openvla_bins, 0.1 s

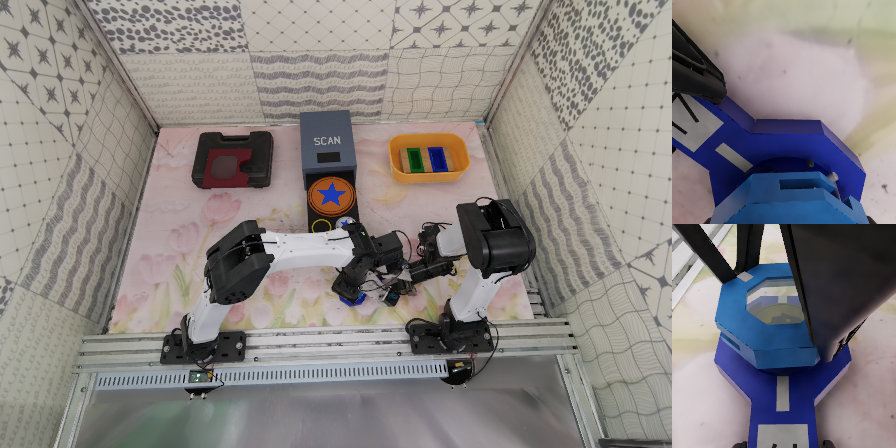R 115 165 972, -88 37 28, -21 -86 47, 30. L 44 163 936, 0 48 87, -54 74 -41, 62. Camera 941, 0 -49 -87

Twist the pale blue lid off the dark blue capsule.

128 128 128 128 128 128 57 127 130 130 127 127 129 147
